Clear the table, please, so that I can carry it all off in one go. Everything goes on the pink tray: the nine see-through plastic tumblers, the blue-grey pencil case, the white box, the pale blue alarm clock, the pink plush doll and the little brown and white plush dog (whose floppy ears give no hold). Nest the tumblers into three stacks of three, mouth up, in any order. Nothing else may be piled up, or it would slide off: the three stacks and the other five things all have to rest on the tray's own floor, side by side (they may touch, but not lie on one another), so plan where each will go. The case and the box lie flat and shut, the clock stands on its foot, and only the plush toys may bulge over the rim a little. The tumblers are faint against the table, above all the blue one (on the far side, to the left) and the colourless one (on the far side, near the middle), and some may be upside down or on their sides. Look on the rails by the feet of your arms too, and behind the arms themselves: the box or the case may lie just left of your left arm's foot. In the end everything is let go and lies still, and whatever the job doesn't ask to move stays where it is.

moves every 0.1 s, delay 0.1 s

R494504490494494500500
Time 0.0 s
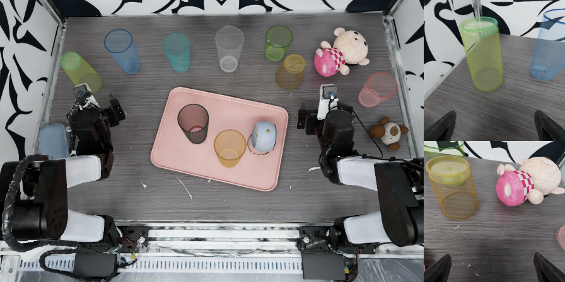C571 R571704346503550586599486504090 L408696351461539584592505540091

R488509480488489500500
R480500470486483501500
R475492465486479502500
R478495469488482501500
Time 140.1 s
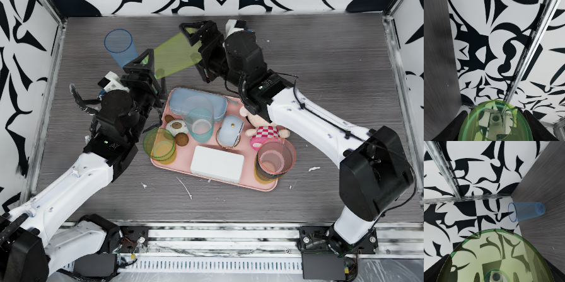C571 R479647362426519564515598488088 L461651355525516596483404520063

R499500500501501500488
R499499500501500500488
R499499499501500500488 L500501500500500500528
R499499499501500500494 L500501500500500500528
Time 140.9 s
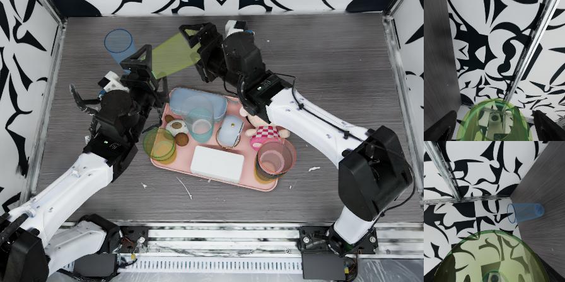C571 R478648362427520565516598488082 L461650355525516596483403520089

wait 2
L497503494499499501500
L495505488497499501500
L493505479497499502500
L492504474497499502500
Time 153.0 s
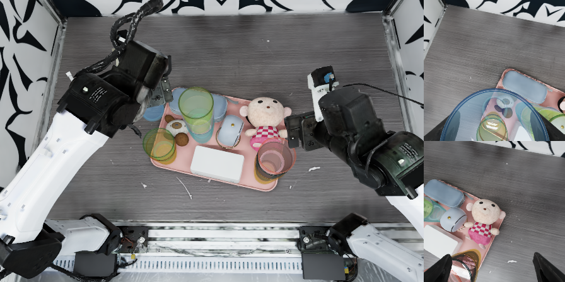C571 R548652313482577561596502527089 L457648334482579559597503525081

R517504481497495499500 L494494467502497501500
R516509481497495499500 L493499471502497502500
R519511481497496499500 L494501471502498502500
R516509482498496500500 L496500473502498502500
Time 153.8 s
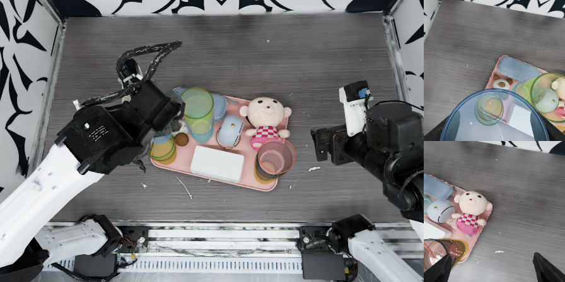C571 R560653307483577562596501526089 L462648321485579560597501523081

R503510491497497501500 L490504491502498503500
R502510491498498501500 L492502492503498502500
R502509491498498501500 L492502493503498502500
R501507493498498501500 L492501494503498502500
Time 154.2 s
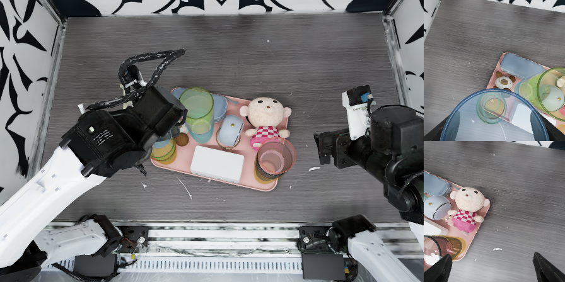C571 R562655305483578561597501526089 L461651319484579559597503523081

R499504495498498501500 L492498495503498501500
R497502496499497501500 L492496496504498501500
R496502496499497502500 L492495496504498501500
R496502496498497502500 L491495496503498501500
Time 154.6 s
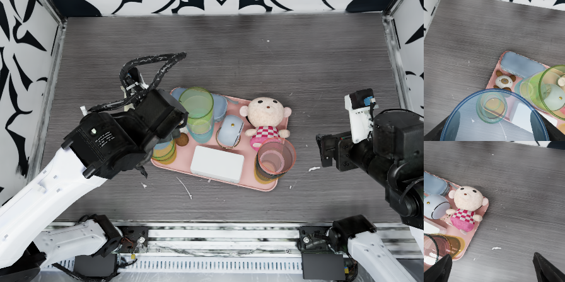C571 R563656305484577562597500525089 L461652318484579559597503523081

R496501496499497502500 L492496496503498502500
R497501497 L492496497503499502500
R498501497 L494498497
R499502498 L496500498
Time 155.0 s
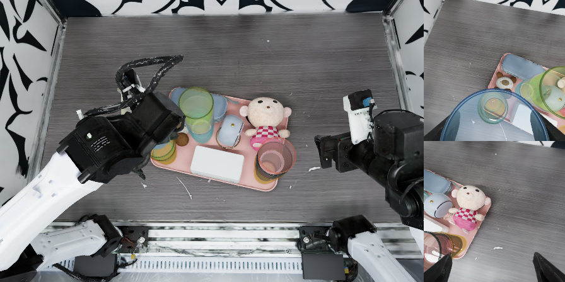C571 R562656304481577561596502527089 L460651318483578561597502524081

R500502499 L498501499
R501502499 L499502499
L499502499
hold
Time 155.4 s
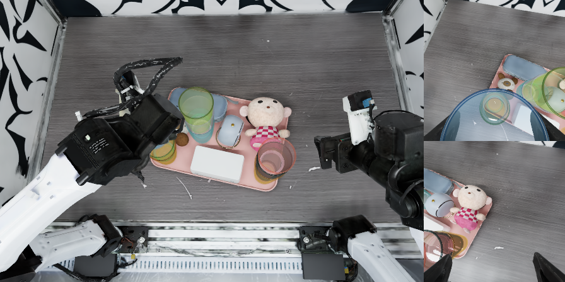C571 R562656304480577561596502528089 L459651318482577561597503524081

hold
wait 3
L502507501500500499500
L503513502501500498500
L505522503501500497500
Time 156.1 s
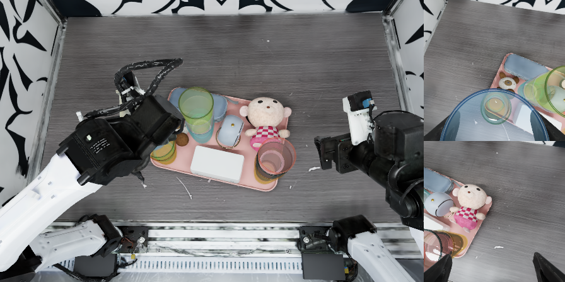C571 R562656304481577560596502528089 L458652317481577560597505524081

L506526504503500496500
L507529505503500495500
L508530505504500495500
L508527506504500495500
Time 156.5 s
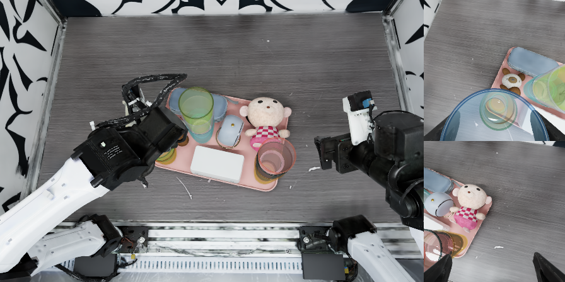C571 R562656304481577560596502528089 L458663316480578559597507524081

L508526505503500495500
L507520505503500495500
L506515504503500496500
L506511504502500496500
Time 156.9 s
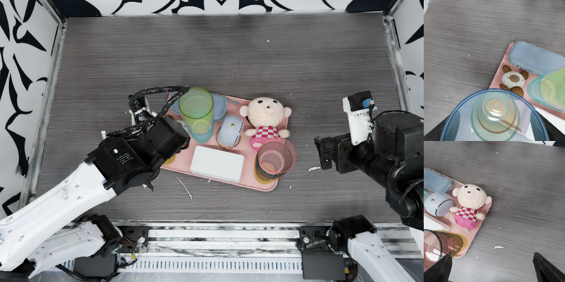C571 R562656304481577560596502528089 L458673317480578560597506524081

L505509503501500497500
L504506502
L503504502
L503502501
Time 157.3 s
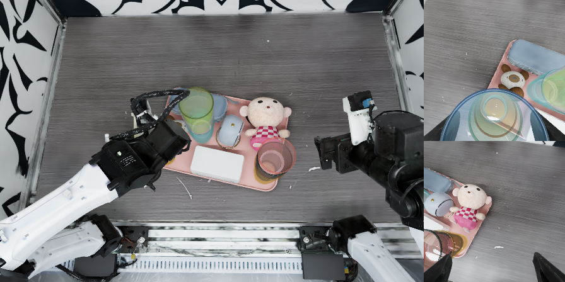C571 R562656304481577560596502528089 L458676317481577561597505524081

L503502501
L503502501
L503502501
L503501501500500498514
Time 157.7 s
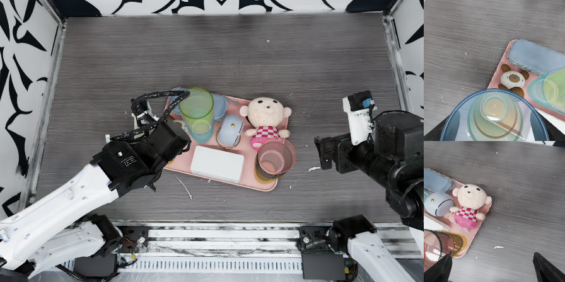C571 R562656304481577560596502528089 L458677317481577561597505524081

L503501501500500498510
L503501501500500498507
L503501501
L499496498499500500500
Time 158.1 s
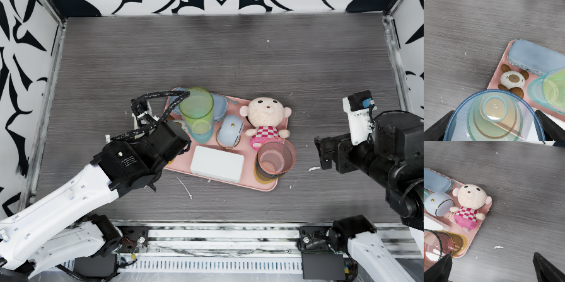C571 R562656304481577560596502528089 L458677317481577561597504524089

L495491494497500502500
L494480493496500503500
L494467493496500503500
L498456496497503502500
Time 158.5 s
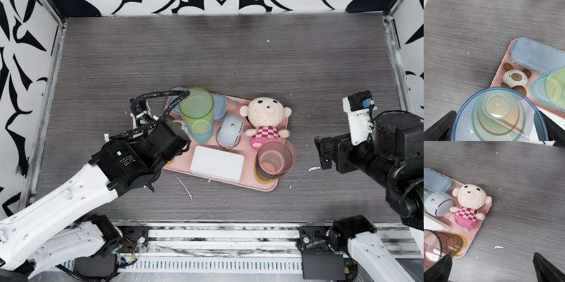C571 R562656304481577560596502528089 L457674316480578560597506524089

L500454496496506502500
L497463493494514504500
L496473490491522505500
L489481487490527505500
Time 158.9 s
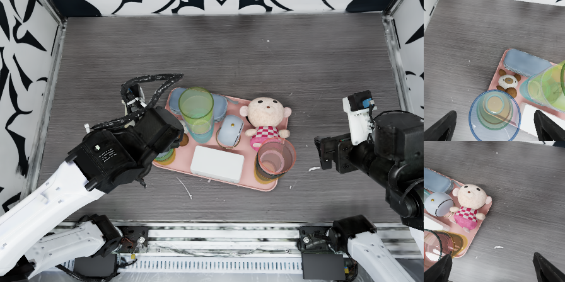C571 R562656304481577560596502528089 L458660316485578561598505519089

L485479487491531502500
L483479487498531499500
L483481487503531497500
L486490486505528497500
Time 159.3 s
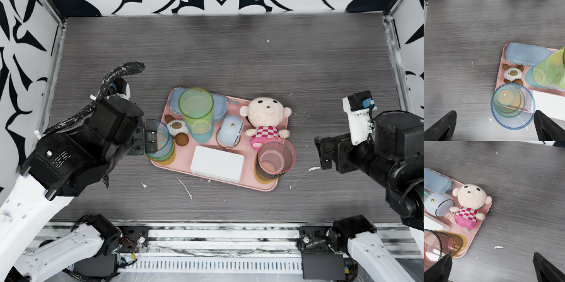C571 R562656304481577560596502528089 L450654314496580560600506498089

L490499488504524499500
L497502492503521499500
L502500496503518499500
L504501500502513498500
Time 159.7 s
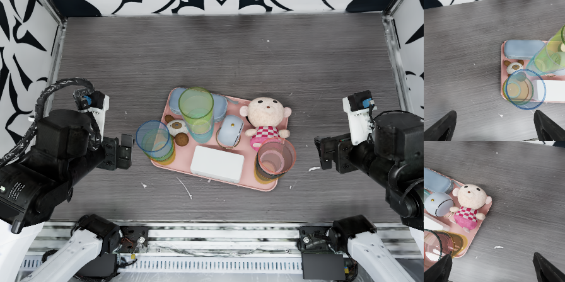C571 R562656304481577560596502528089 L442652308507578563599505483089

L505501501502509498500
L504502502502506498500
L502501502503504498500
L501501503503502498500
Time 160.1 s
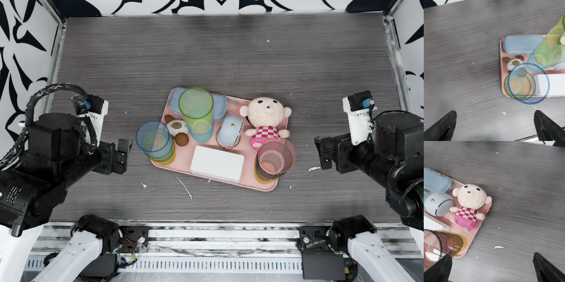C571 R562656304481577560596502528089 L441655307509578562598505479089

L500500504503501498500
L501499504503501498500
L503497505503502498500
L505496505503503498500
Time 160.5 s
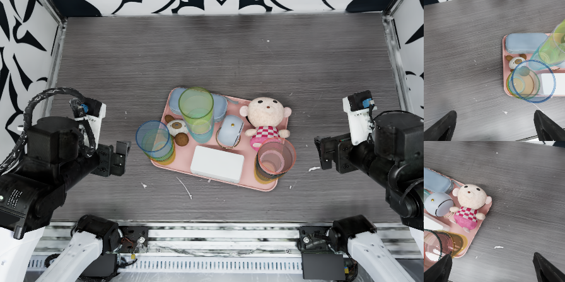C571 R562656304481577560596502528089 L439656306508578562598505481089

L505495506503503498500
L505495506503503498500
L505495506503503498500
L506495505503503498500
L505496504502503498500
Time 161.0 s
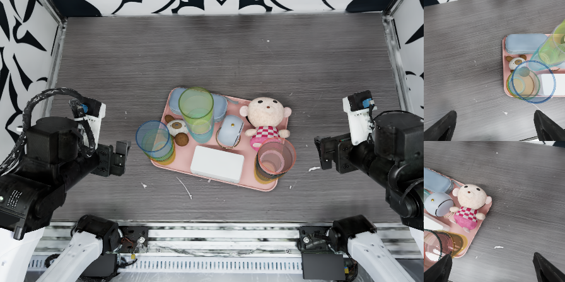C571 R562656304481577560596502528089 L439656306509578562598505480089

L504497503
L502498502
L501499501
hold
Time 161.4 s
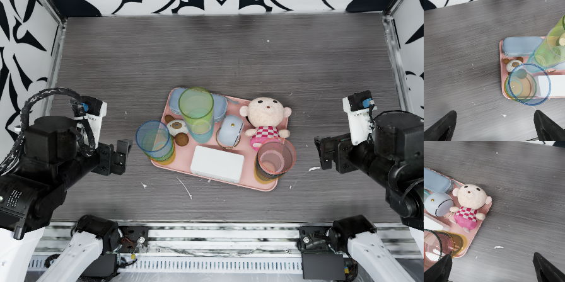C571 R562656304481577560596502528089 L440655307512577563597504478089

hold
hold
R501504495499493499500 L502505493499506498500
R502509490498487499500 L505509486498513496500
R504519486493482500500 L501516480497516492500
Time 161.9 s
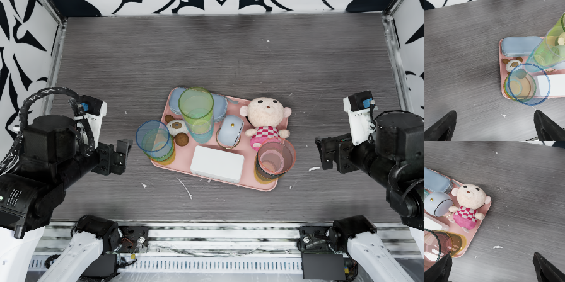C571 R564657304481577560596502528089 L440656307513577563597503476089

R502528483489478501500 L499521476497517489500
R494534483486477504494 L497529477494514487494
R486538484484476506494 L501535480491513486494
R478537485484475510488 L506538484490513484488
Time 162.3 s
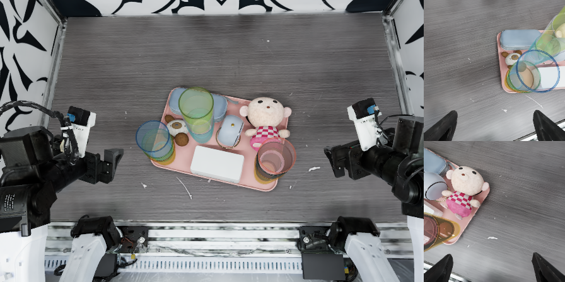C571 R569665300476583550592504538085 L434662303522577560596494473086

R475534486485476512488 L508539488489512482488
R475532487486477516488 L510540492491512481488
R473530487488478518488 L511538494493512480488
R474529488490480521488 L512536497498512480488
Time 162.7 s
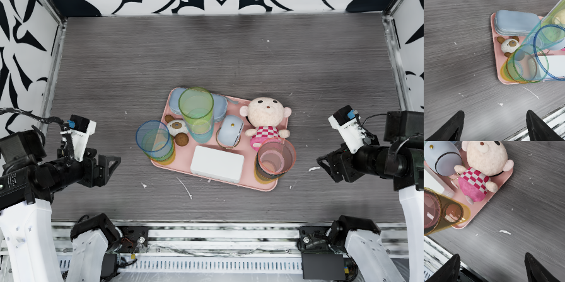C571 R565677298461587529582519554068 L432676301536580548592476470069

R473528489493481524488 L512534500503511480488
R475527491495485526488 L514534501505509480488
R475528491495488527488 L515534501505507479488
R475529491496491527488 L519532502503506479488
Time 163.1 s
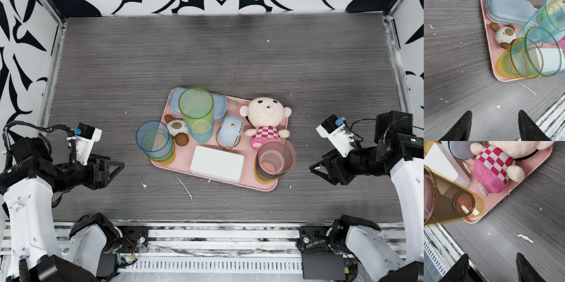C571 R561689294442581511569541560049 L433690301553574542584459465051

R475528491497494527488 L521529503501505480488
R480515495499497522488 L518516503502504485488
R481511499502499520488 L518510507503502488488
R481508501503500519488 L519507508502502488488
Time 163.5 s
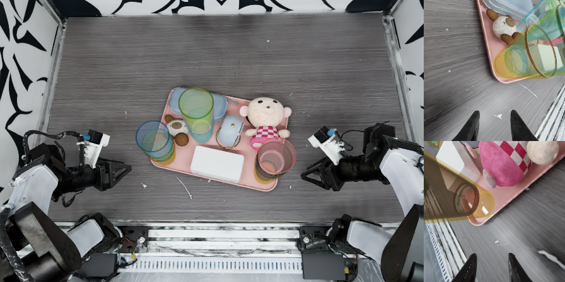C571 R556700291428569503556556561031 L436702302565566538576446463033

R480511498501501519488 L521510506499502487488
R482507498500501517488 L518507504497500487488
R483502499500501513489 L517504502497499489488
R484499498499500511492 L517501499497499491491
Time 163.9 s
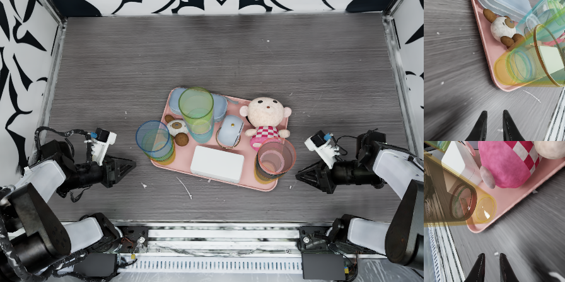C571 R553706291421561504550561561012 L439706305569562537572444460015

R484498496497500510494 L518500496496500491493
R484499493495500509495 L517500495495500492495
R484499492494500509500 L517500495494500492500
R485499491493501509500 L517501493494500492500
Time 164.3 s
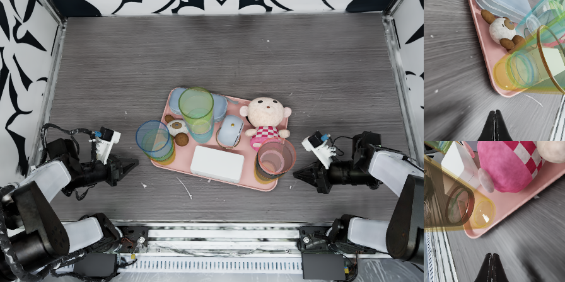C571 R551708292420559505549561563000 L442708306570561538571443459000

R485499491493501509500 L517502493493500492500
R487497491493501508500 L514500492494500492500
R488495492494500508504 L512498492494500492500
R490493493494500508500 L510497492494499492500
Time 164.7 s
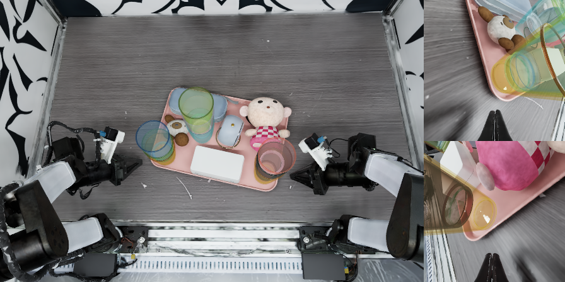C571 R549710291419558505548562562000 L444709306570561537571443459000

R491493492494500508500 L510497491494500492500
R491493492494500508500 L510497490494500492500
R491492492494500508500 L510497490494500492500
R492493492495500507500 L509497490495500493500
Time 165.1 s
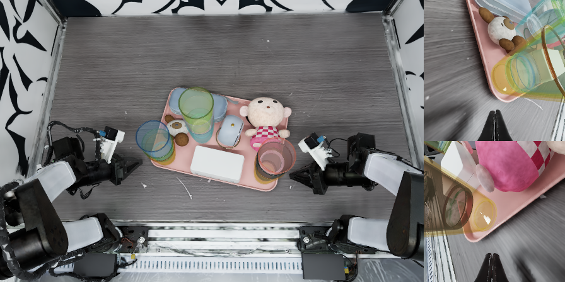C571 R549710291418557505547563562000 L444709306571560537570441460000

R494494494496500505500 L507498492496500495500
R496497495497500503500 L505499495497500497500
R498499497 L503499498
R499500498 L501500499
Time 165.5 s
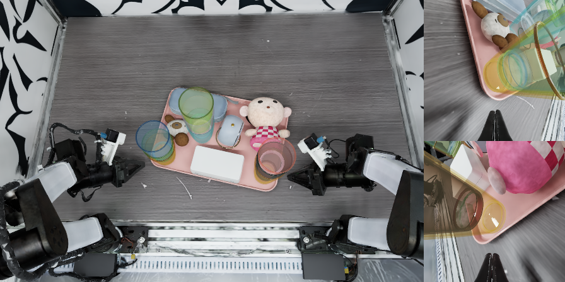C571 R547708290415553503544567560000 L446708304574557534567436462000

hold
hold
hold
hold
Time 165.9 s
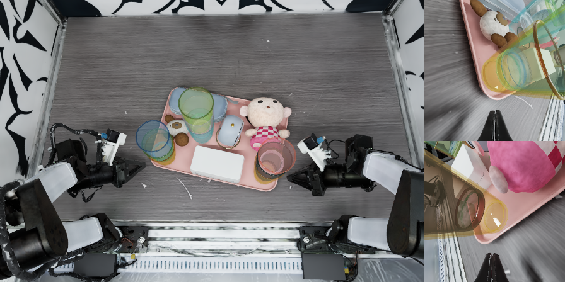C571 R547708290415552502543568559000 L446708304575557534566435463000

hold
R496502504 L503501505
R491503507501501499500 L507502509501498501500
R489504508 L510502510
R490503511503502499500 L508501511503498502500
R491501513504503500500 L506501512503498502500
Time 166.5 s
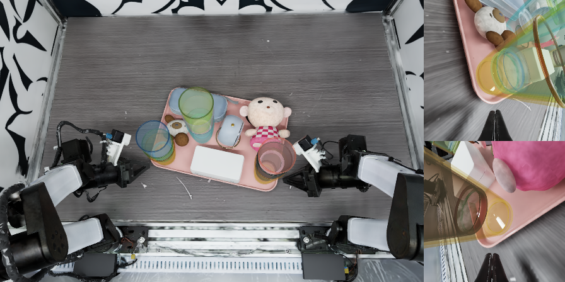C571 R544709288415553499543570557000 L450709303576557532566434463000

R491501512504502500500 L506502512503498502500
R492500511504502500500 L505502510502499502500
R493498511505501500500 L502501510503499503500
R493497512505501500500 L500500512503498503500
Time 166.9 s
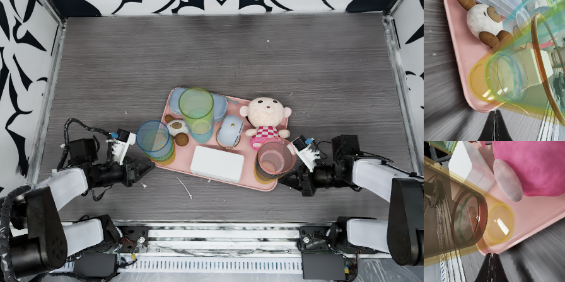C571 R541710289415553499543570556000 L453709304577556531564433464000

R493497512505501500500 L500501511503498504500
R493498511505501500500 L500501511503498504500
R493498512505502500500 L500501512504499504500
R496497512506502500500 L498501511504499504500
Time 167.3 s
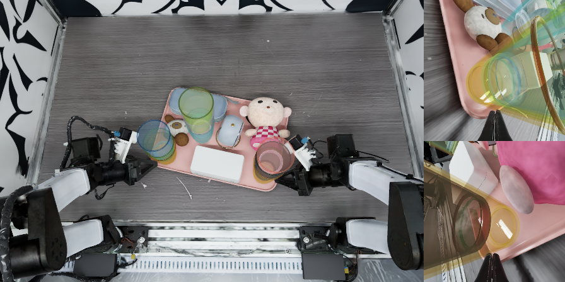C571 R538710289415553498543571555000 L455709305577556531564432464000

R498497513506502500500 L497501510504499504500
R500497513507501500500 L496501509504498504500
R500497512507501499500 L496501509504499504500
R507496499505497499500 L494501494501502504500
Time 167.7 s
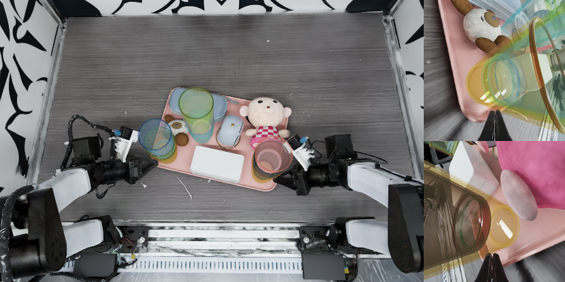C571 R537710289415552499543572555000 L455709306577556532564432464000

R514494487503494500500 L491500479499505503500
R522485482501494500514 L486490470498506502508
R526476482499495501508 L483480468498505500508
R525465486500496502540 L483466474500505499540
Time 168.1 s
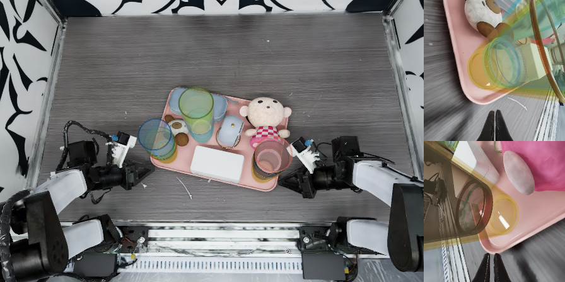C571 R542708287415553498543571556007 L452708301576558530565433465003

R523459487499497502540 L485459476499504498540
R519457490499498501540 L489456481499503497540
R516459491499498500540 L491457485499502498540
R514466496500499498533 L491463492501501500537
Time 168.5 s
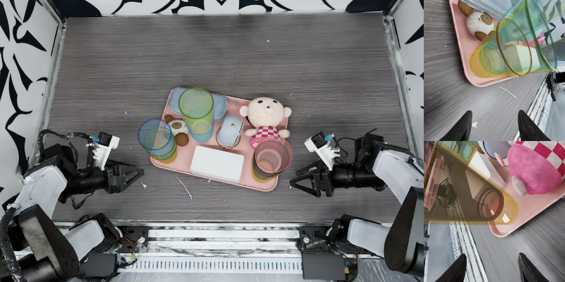C571 R549697288414550501542571557065 L445697298575557532566434464062

R514472501502500496515 L489469499503500502519
R510483500501499496500 L493480499501501502505
R506492497500498497500 L497489497
R504498494498498497500 L499495495
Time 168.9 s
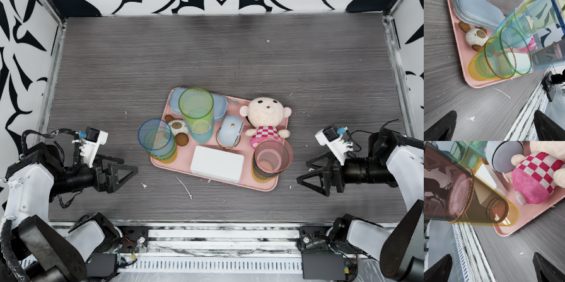C571 R552689290414551505543568560089 L442689299575556535566436462089

R504499495498498497500 L499497496
R504500496498499497500 L498498497
R504500496498499497500 L498498498
R504500498
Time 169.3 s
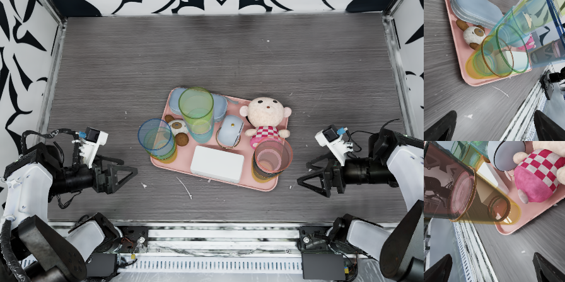C571 R552689289414551503543568559089 L442688298575557534566435462089

R503499499
hold
hold
hold
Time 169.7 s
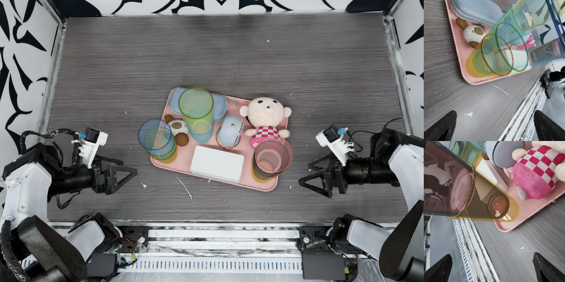C571 R553688288415553502544568559089 L442688297575558533566435462089

hold
hold
hold
hold
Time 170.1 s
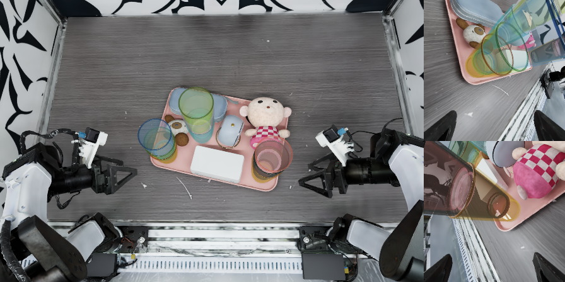C571 R553688288415553502544568559089 L442688297575558533566436462089

hold
hold
hold
hold
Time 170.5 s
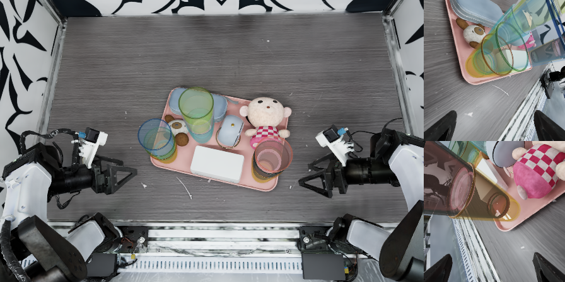C571 R553688288415553502544568559089 L442688297575558533566436462089

hold
hold
hold
hold
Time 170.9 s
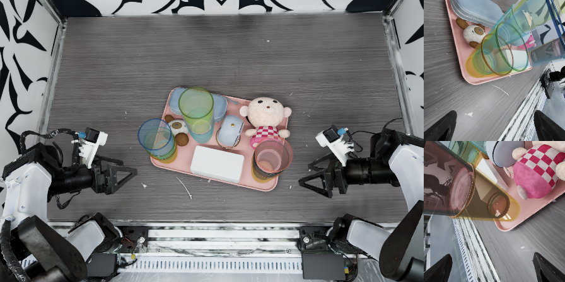C571 R553688288415553502544568559089 L442688297575558533566436462089

done
